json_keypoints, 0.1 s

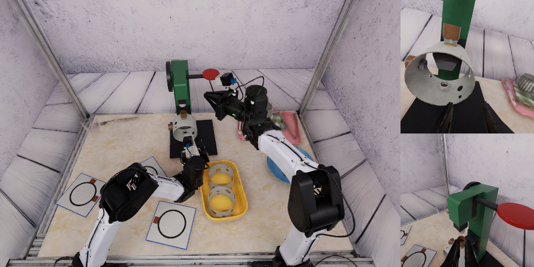R 478 -79 364, 63 78 -2, 78 -63 0, 5. L 454 -25 139, 100 -1 -1, 0 -97 22, 36. Camera -133 -49 875, 65 0 -76, -2 -100 -2
{"right": {"points": [402.2, -171.9, 365.7, 468.3, -71.0, 363.5, 487.7, -86.8, 363.5]}, "left": {"points": [334.1, -24.6, 140.2, 454.0, -52.7, 145.2, 454.2, 2.0, 132.6]}}

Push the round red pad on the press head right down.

{"right": {"points": [418.0, -169.6, 421.8, 498.0, -79.8, 412.9, 514.4, -97.7, 412.4]}, "left": {"points": [351.2, -33.9, 144.6, 470.9, -63.6, 145.6, 471.5, -7.1, 141.2]}}
